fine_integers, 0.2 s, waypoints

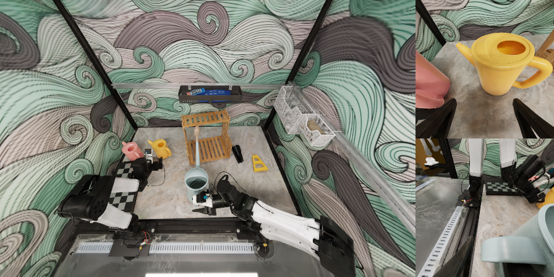R 88 -2 156, -5 92 -38, 100 7 5, 41. L 387 299 69, 90 6 -43, 2 -100 -8, 94. Camera -55 -60 795, 65 0 -76, 0 -100 0
8751,-198,15551,-14066,-15711,-10020,4073,38705,29949,6861,-25886,409,-16301,9435

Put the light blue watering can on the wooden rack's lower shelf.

8862,-303,14800,-14311,-15541,-9966,4022,38706,29949,6864,-25885,409,-16302,9437
